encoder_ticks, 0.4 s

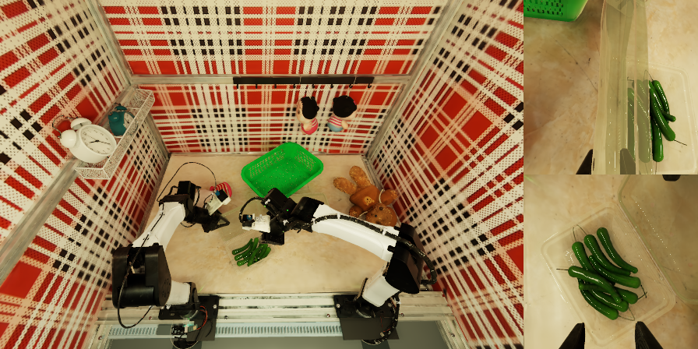R joints 55 95 79 -48 -13 -29, 195 50 159, 4 49 -87, 100 -6 1, 39. L joints 1 82 55 -53 45 49, 266 193 134, 14 -71 -69, -82 -47 32, 19. Camera -118 59 880, 64 -1 -77, -1 -100 1
2676,3131,2950,1499,1894,1723,39,2060,2980,2677,1448,2560,2604,19

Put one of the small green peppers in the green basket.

2684,3328,3165,1295,1893,1411,38,2126,3248,2855,1222,2669,2725,12
